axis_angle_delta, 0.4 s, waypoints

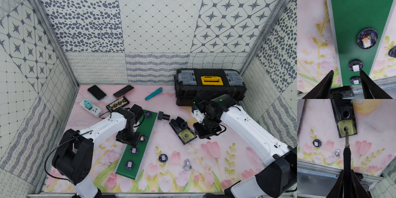R 244 -190 189, 3 0 -100, 30 -96 1, 14. L 257 152 85, -1 0 -100, -35 -94 0, 59. Camera -111 59 887, 64 0 -77, 0 -100 0

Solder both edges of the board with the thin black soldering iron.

right position: 1.7 0.5 -1.2; rotation: 0.33 -0.40 0.85 2.2; gripper: 0.0
left rotation: -0.32 -0.91 -0.28 0.1; gripper: 5.8
